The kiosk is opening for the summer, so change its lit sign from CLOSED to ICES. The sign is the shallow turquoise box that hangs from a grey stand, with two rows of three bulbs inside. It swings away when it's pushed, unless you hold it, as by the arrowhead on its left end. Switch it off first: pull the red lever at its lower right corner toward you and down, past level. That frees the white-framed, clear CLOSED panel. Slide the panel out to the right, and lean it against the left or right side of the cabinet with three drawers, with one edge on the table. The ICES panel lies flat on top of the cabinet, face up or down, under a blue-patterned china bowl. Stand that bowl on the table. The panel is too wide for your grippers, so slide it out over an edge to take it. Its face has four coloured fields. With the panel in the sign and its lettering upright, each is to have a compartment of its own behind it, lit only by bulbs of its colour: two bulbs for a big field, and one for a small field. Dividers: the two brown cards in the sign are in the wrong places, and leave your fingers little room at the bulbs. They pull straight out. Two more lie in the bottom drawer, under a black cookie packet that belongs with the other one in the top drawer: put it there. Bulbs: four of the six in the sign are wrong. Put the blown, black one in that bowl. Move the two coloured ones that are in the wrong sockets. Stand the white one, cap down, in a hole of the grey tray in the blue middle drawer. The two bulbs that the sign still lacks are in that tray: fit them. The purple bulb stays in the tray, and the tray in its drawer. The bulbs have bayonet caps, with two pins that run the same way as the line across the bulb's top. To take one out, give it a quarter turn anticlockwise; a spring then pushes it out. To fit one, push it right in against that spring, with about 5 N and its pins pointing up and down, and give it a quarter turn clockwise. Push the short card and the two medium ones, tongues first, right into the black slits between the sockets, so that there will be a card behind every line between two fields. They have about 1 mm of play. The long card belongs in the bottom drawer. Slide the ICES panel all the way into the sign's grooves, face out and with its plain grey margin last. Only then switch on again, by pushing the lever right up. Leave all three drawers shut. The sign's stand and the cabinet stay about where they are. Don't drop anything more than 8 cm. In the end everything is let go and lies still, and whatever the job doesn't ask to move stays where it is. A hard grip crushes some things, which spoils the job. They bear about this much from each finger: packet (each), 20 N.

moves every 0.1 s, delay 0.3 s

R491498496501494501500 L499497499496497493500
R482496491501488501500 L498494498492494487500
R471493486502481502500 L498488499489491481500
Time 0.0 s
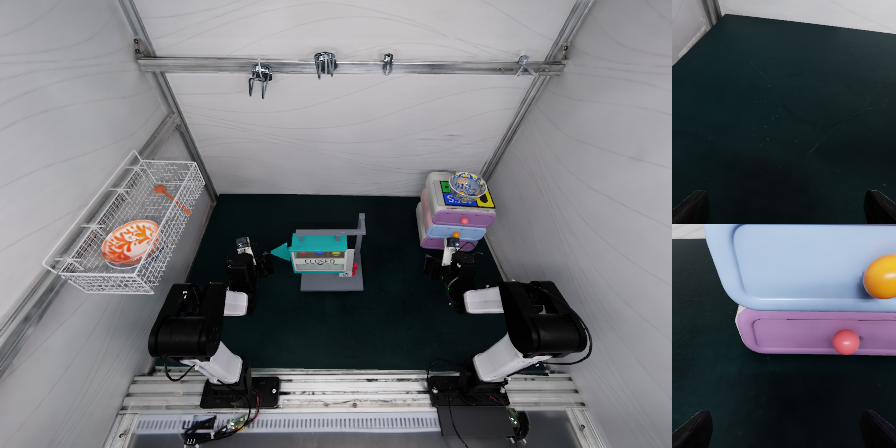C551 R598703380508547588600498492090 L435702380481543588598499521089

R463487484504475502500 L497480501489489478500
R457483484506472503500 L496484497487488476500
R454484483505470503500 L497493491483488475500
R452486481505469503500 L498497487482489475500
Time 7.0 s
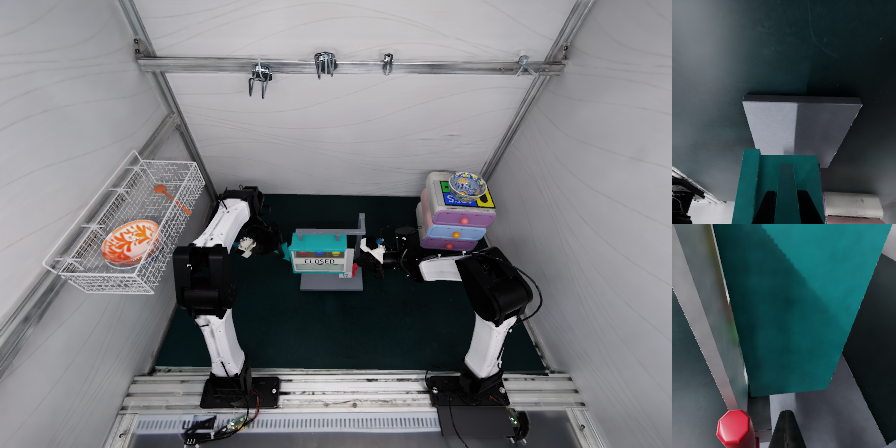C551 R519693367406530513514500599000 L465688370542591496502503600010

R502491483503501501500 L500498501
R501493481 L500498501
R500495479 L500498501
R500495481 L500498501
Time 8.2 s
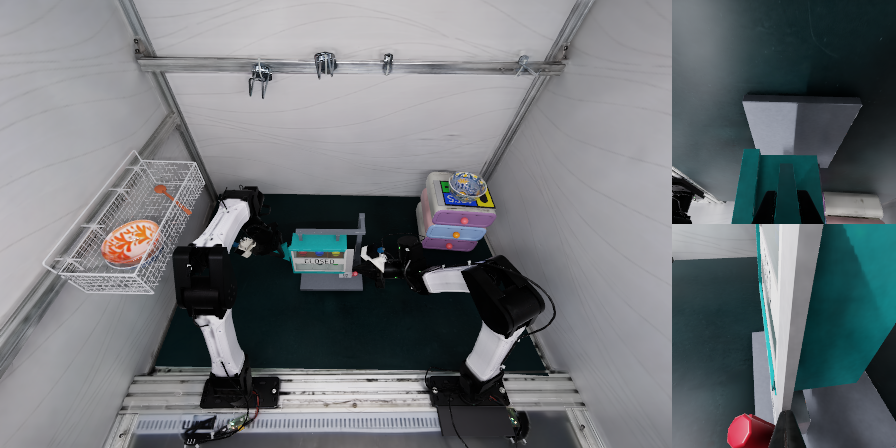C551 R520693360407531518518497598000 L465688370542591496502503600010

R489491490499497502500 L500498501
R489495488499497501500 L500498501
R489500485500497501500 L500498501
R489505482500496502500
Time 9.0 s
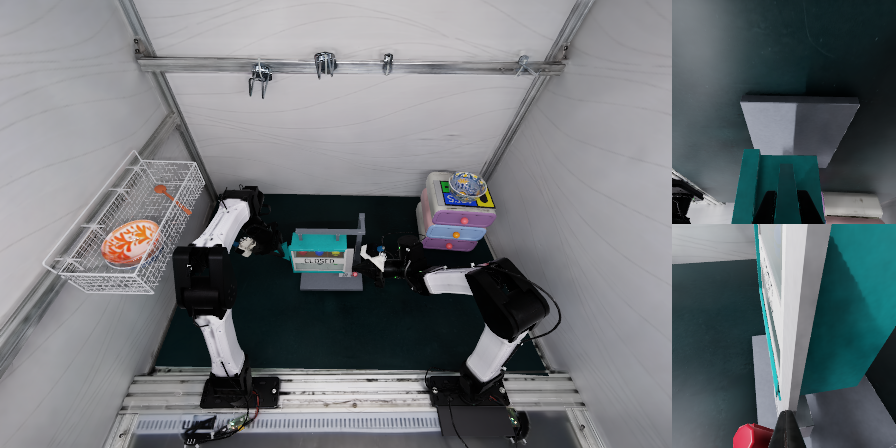C551 R519691360407531520521497598000 L465688370541591497502502600010

R491530472494493499500
R492529471493493498500 L501499499
R496524475494495498500 L501499499
R501515483495497499500
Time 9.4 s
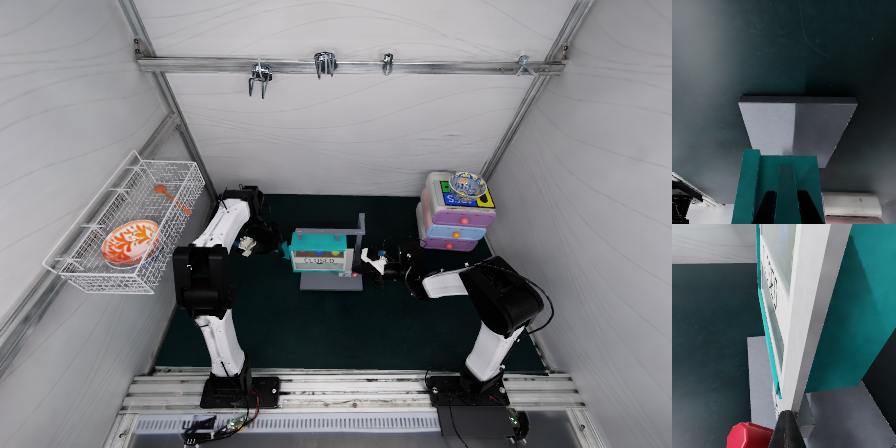C551 R519694359406528522521493598000 L465688371541591498502501600010

R501510486496497500500
R501510486496497500500
R502509488495498499500
R510503491495496495500
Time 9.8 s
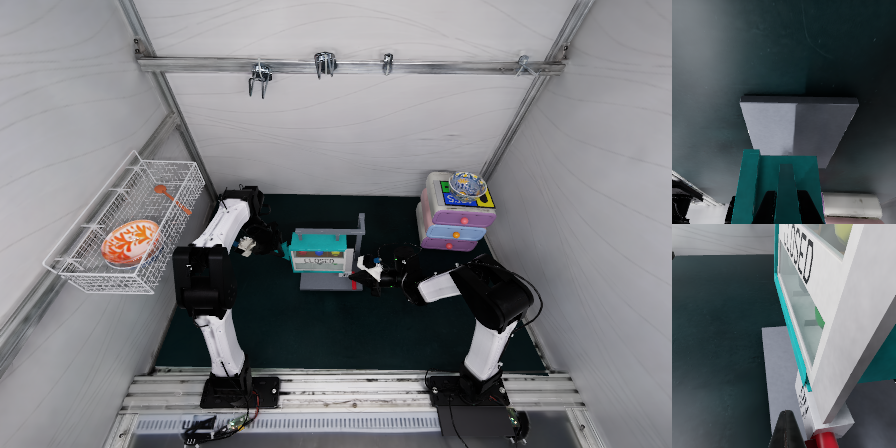C551 R517698355406529518517495598000 L465688370541591498502502600010

R517497494494495492500
R523487499495493487514
R525475505498493485506
R519479502499494488500
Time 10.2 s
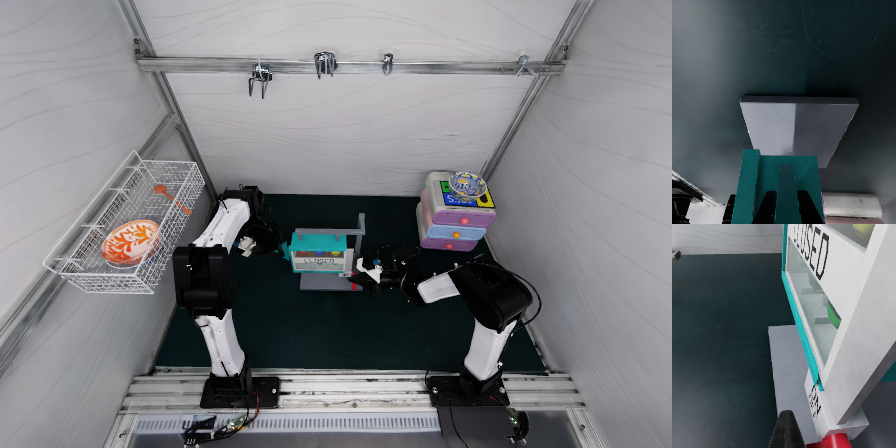C551 R517700353406531515515497599000 L465688370541591498502502600010

R516484498498493486505
R514493495496494483511
R512489500498495483506
R512491501499497486500
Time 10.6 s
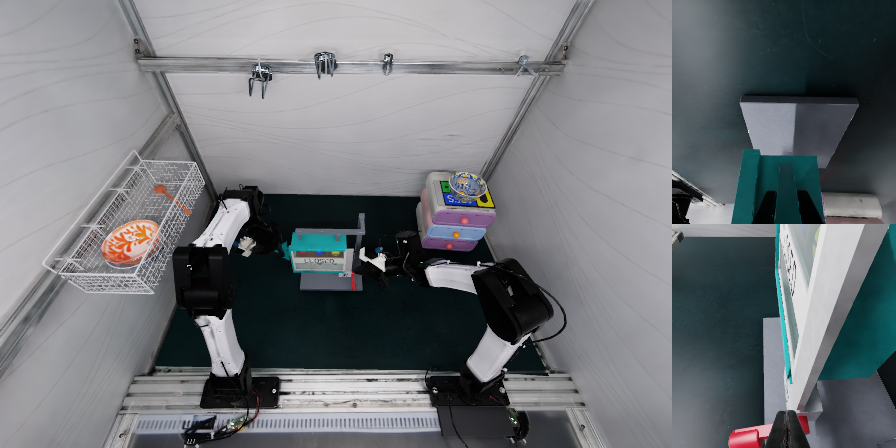C551 R521693357410541511510495599005 L465688370541591498502502600010

R513496498498498487511 L500499502
R512498498498499488511 L500499502
R510495501499499488506 L500499502
R509494503500499489500 L500499502
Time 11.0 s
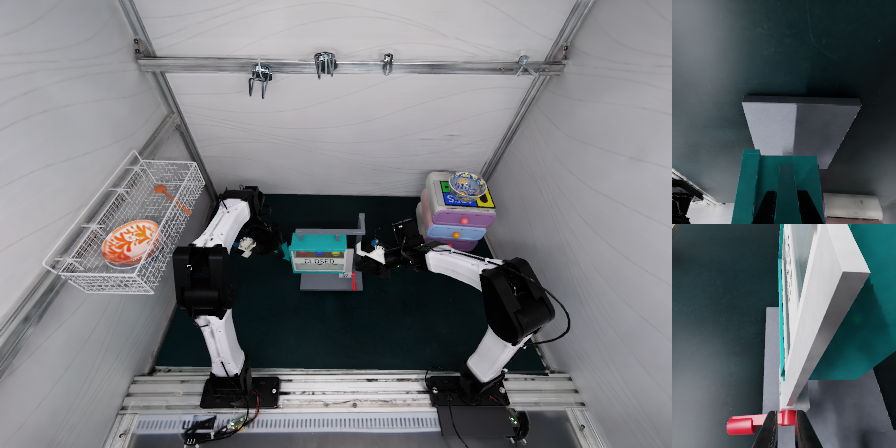C551 R523689359416554505503495600018 L465688370541591497502503600010

R510495504499499489500 L500499502
R509498502498499489500 L500499502
R509500501498499490500
R508501498498499493500
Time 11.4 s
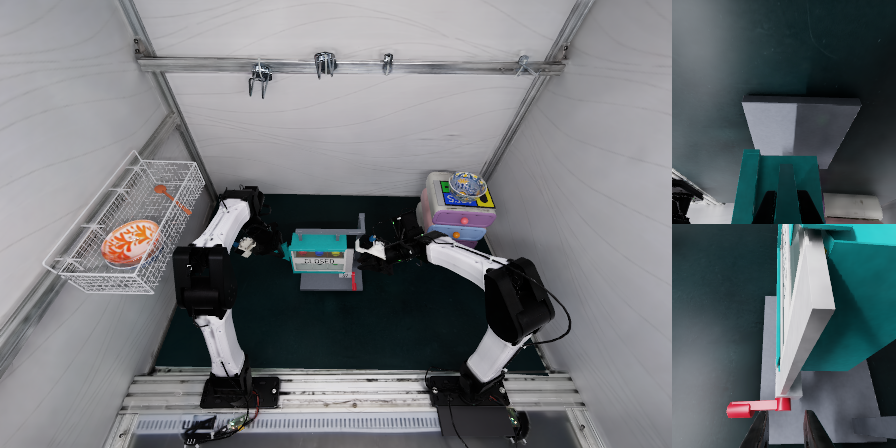C551 R524686360421561505502494600023 L465688370541591497502503600010

R506502496498500495500
R505503496498500497500
R504501498
R503501498
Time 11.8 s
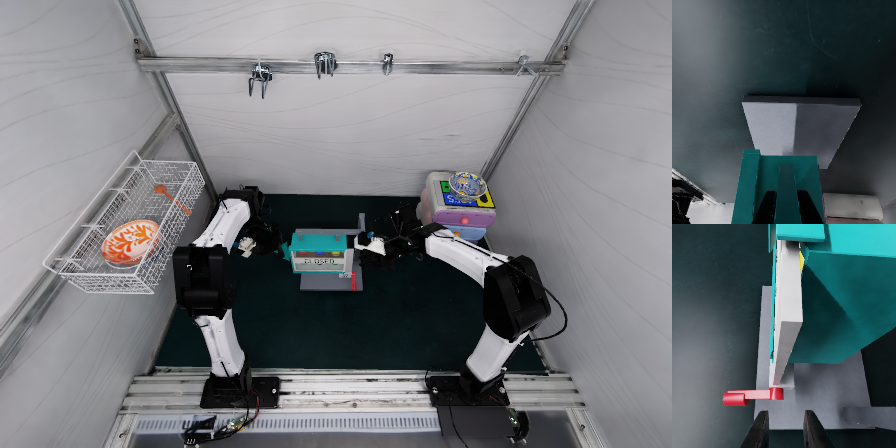C551 R525685361425566504501494600023 L465688370541591497502503600010

R503500498
R502500499
hold
R501498501
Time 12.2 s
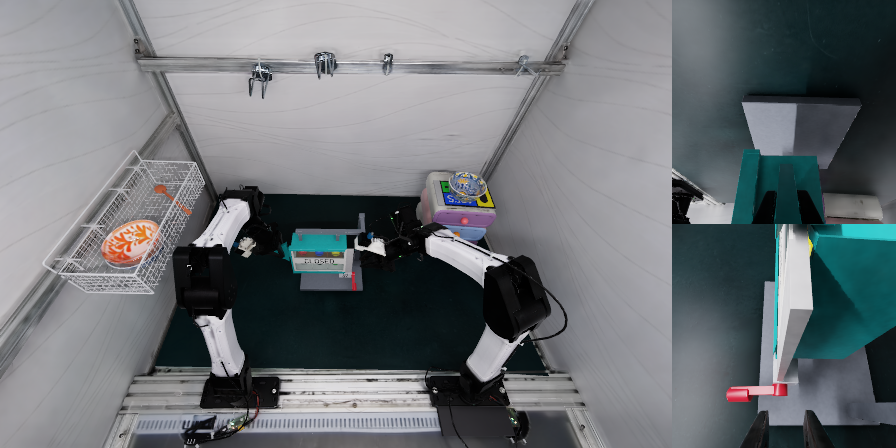C551 R526686361426567504501495600023 L465688370541591497502503600010

R501498502
R500498502
hold
hold
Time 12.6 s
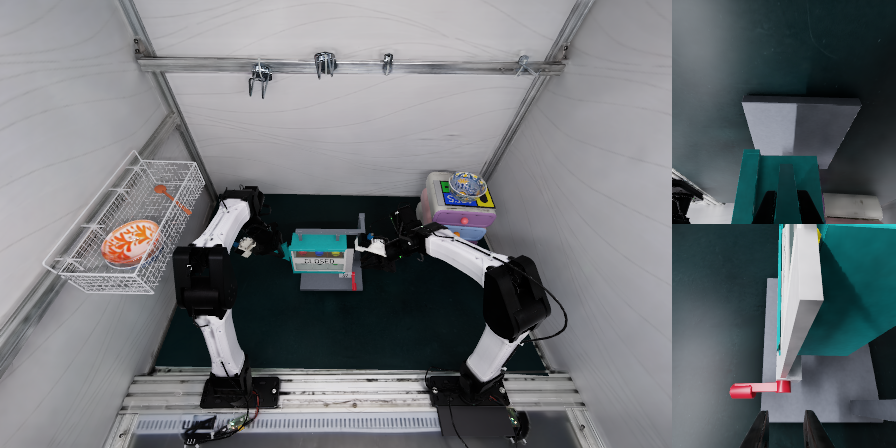C551 R526686360426568503500496600023 L465688370541591497502503600010

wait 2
R492501499
R486501498498500500500
R485501499
R483501499
R485502500498501501500
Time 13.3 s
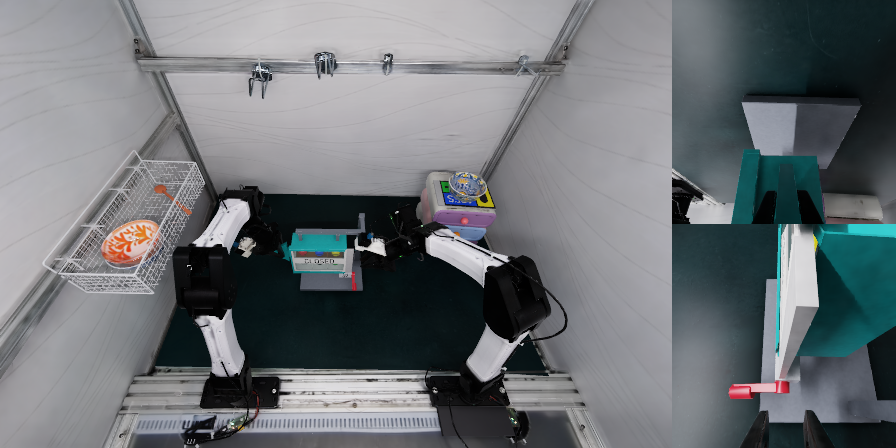C551 R526686360426568503500496600023 L465688370541591497502503600010

R486501500
R487501501
R487500501
R487500502
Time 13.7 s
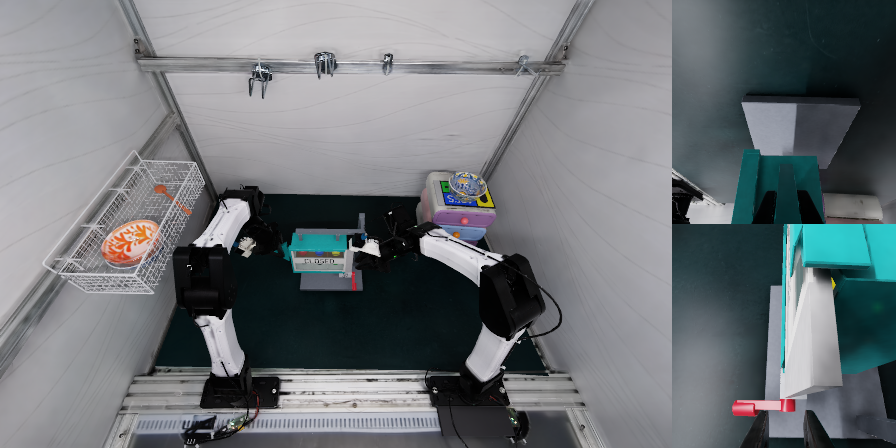C551 R522686360426568501500498600023 L465688370541591497502503600010

R486499502
R489500502
R492500502
R494500502
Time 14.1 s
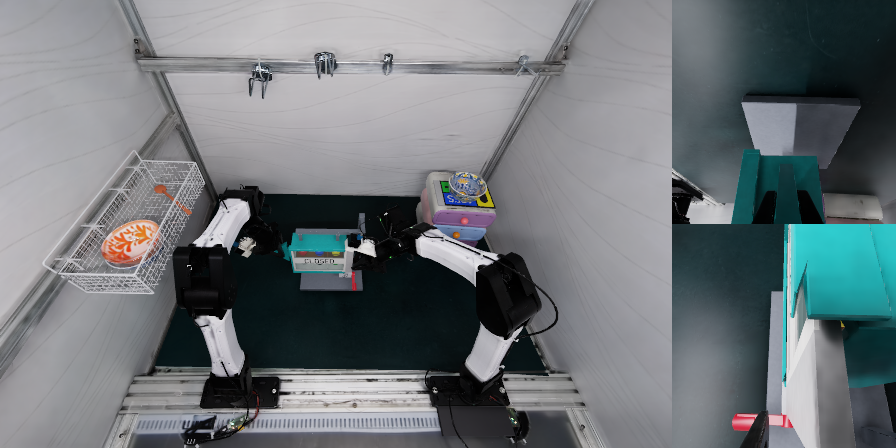C551 R518687359426568501500499600023 L465688370541591497502503600010

R495500502500501501477
R495499502500501501477
R496499501500501501492
R497499498
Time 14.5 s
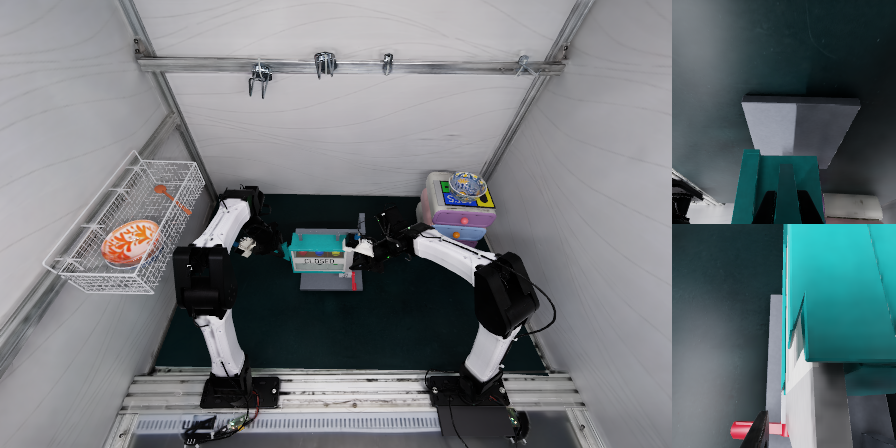C551 R518687360426568501500499600016 L465688370541591497502503600010

R497499498
R497499498
R497499498
R497499498
R497499498
R497499498
R497499498
R497499498
R497499498
R497499498
R497499498
R498499498
R498499498
R498499498
R498499498
R503499498
R508500498
R515500498
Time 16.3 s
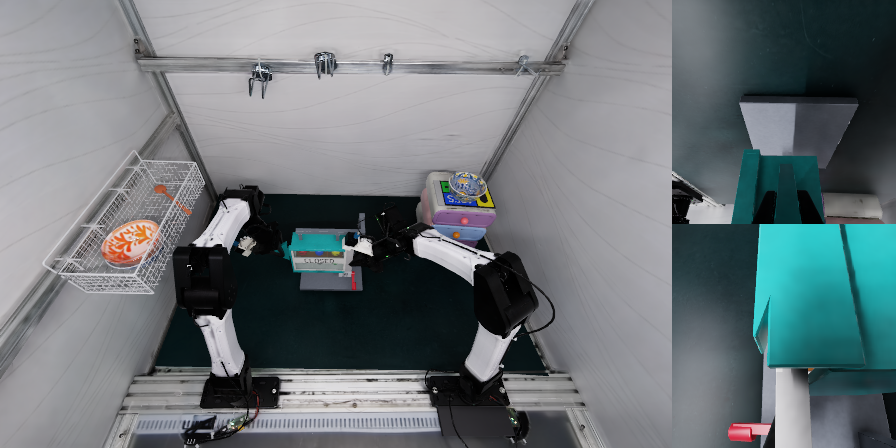C551 R517687361426568503502499600004 L465688371541591498502501600010

R523500498
R531500497 L501500498
R539500497 L501500498
R546500495 L501500498
R552500495499499496497 L500500498
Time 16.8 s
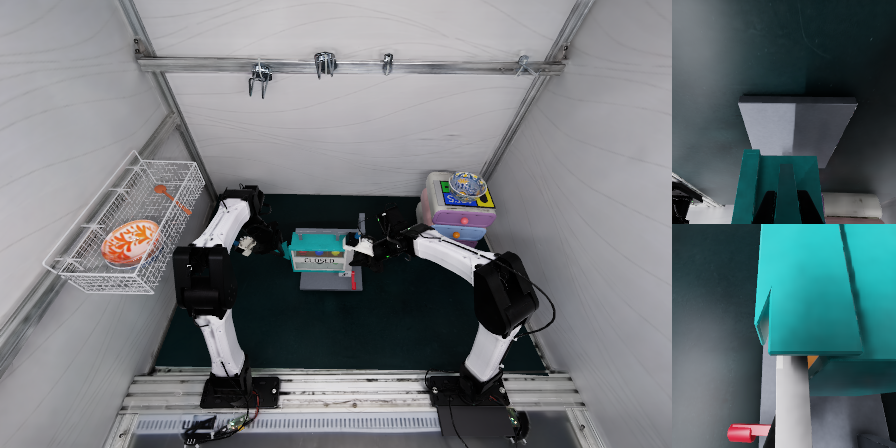C551 R517687361425566503502498600004 L465688371541591498502501600010

R553500495500500495497
R551500495500500495497
R549500495500500495497
R548500495500500495497
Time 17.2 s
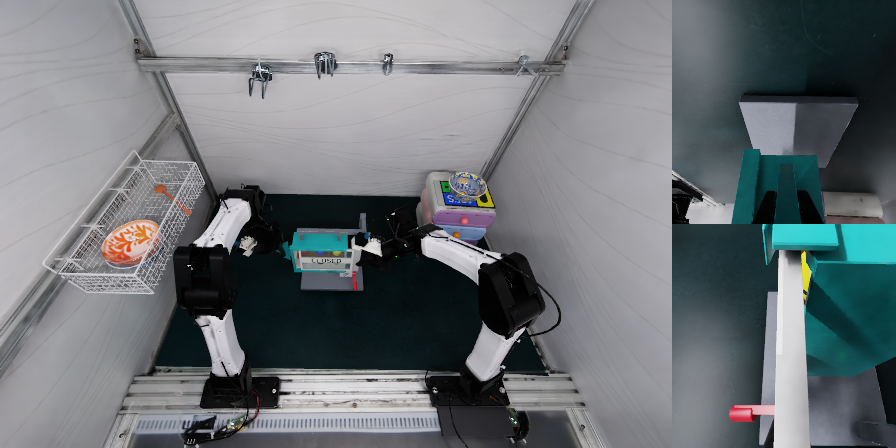C551 R524687361423564501501499600004 L466688371541591498502501600010

R548500495500500495497
R548500495500500495497
R547500495499500495497
R546499495499501495497
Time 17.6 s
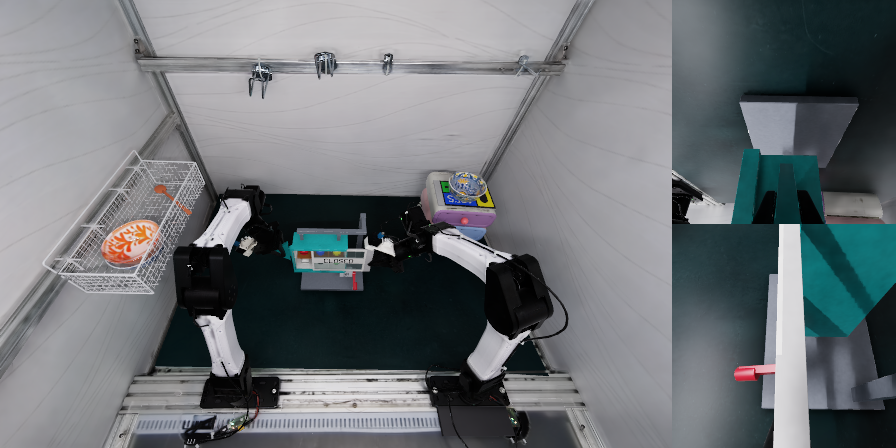C551 R533687361423564501500499600004 L466688370541591498502502600010

R545499495498501495497
R545498495497501495497
R544498495497501495497
R542498495496501495497
